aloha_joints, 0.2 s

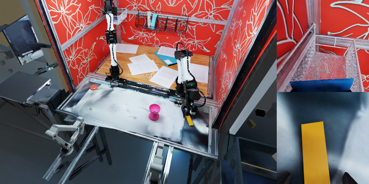R joints -147 62 13 -4 11 10, -222 -409 13, -59 -15 -80, -30 95 4, 63. L joints 27 120 149 -43 15 3, 521 520 469, 95 20 -22, 21 -98 2, 53. Camera -1101 -305 1031, 68 24 -69, 33 -95 0
[0.477, 2.088, 2.603, -0.758, 0.259, 0.053, 0.56, -2.570, 1.088, 0.222, -0.064, 0.189, 0.176, 0.65]

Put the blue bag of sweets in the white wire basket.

[0.468, 2.142, 2.675, -0.849, 0.243, 0.078, 0.14, -2.570, 1.088, 0.222, -0.063, 0.187, 0.175, 0.65]
